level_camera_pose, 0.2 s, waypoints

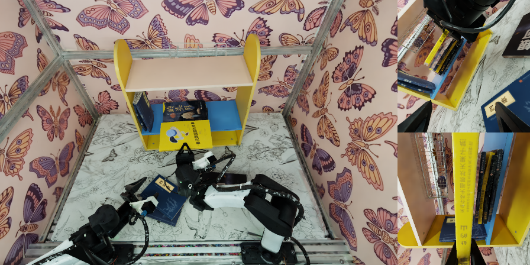R -63 648 464, -6 1 100, 1 100 -1, 12. L -193 707 319, 56 11 82, 47 77 -42, 79. Camera 882, -1 77 64, 100 1 0
R484662366494501600501600499012 L452677330556511582547577458079

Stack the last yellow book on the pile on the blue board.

R484662366494501600501600499000 L451679330555514582546577456080
